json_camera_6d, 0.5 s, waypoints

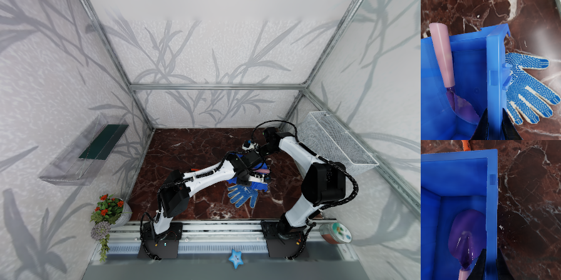R 234 114 754, -57 49 66, 27 -65 71, 11. L 203 212 666, 44 49 75, -26 87 -42, 11. Camera 789, 0 -64 -77
{"right": {"position": [0.234, 0.114, 0.754], "rotation": [-0.775, -0.585, -0.239, 0.270, -0.649, 0.712], "gripper": 0.011}, "left": {"position": [0.203, 0.212, 0.666], "rotation": [0.858, 0.014, -0.513, -0.264, 0.869, -0.419], "gripper": 0.011}}

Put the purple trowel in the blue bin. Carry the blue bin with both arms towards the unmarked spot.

{"right": {"position": [0.253, 0.103, 0.742], "rotation": [-0.752, -0.592, -0.290, 0.245, -0.659, 0.711], "gripper": 0.000}, "left": {"position": [0.228, 0.206, 0.664], "rotation": [0.863, 0.002, -0.505, -0.231, 0.891, -0.391], "gripper": 0.000}}
